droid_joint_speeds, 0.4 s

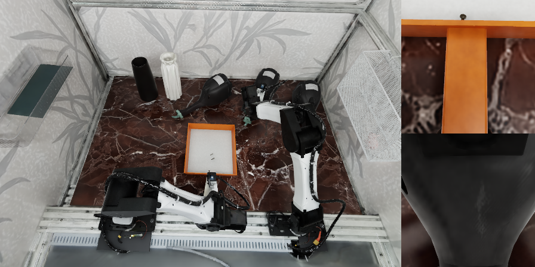R joints 18 131 87 -7 31 33, 546 -215 13, 66 -32 -68, -43 -90 0, 44. L joints -92 106 57 -43 -38 -92, 94 9 22, 61 1 -79, 1 -100 -1, 28. Camera -128 41 832, 53 1 -85, 3 -100 0

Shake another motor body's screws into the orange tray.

[0.00, -0.06, 0.03, 0.11, 0.06, 0.00, 1.00, 0.00, -0.02, 0.01, -0.03, 0.00, 0.00, 1.00]
